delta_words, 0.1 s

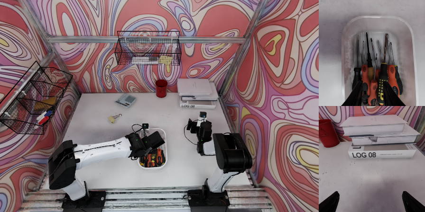R 243 791 536, 3 33 94, 100 5 -4, 92. L -58 764 357, 5 85 52, 100 -5 0, 28. Camera 883, 0 77 64, 100 0 0

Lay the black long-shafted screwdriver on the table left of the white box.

R right 0 L right 29 up 7 near 22 tipnear 15 tipleft 3 close 1
